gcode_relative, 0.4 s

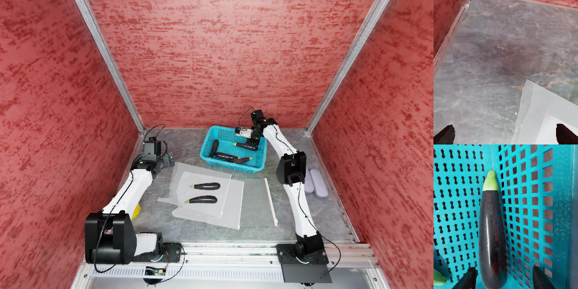R 572 -142 84, 38 16 -91, 90 -28 33, 49. L 366 332 173, 66 19 -73, 26 -96 -1, 91. Camera -116 49 880, 64 1 -77, 1 -100 0

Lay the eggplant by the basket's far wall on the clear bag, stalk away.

T1 G91 G1 X-4.1 Y-1.3 Z-28.9 A-0.9 B3.1 C0.0 S48.9
